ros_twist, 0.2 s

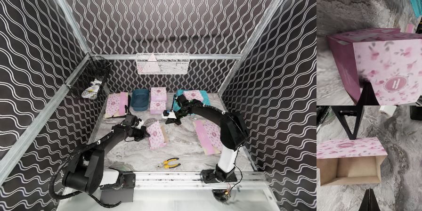R 320 -11 129, -12 71 -69, 99 16 -1, 0. L 251 122 87, 11 -69 -71, 13 -70 70, 0. Camera -60 72 799, 63 -3 -78, -5 -100 0

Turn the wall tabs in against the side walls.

right_twist: {linear: {x: -0.039, y: -0.018, z: 0.003}, angular: {x: 0.09, y: 0.05, z: 0.01}}
right_gripper: {position: 0.000}
left_twist: {linear: {x: 0.000, y: 0.000, z: 0.000}, angular: {x: 0.00, y: 0.00, z: 0.00}}
left_gripper: {position: 0.000}
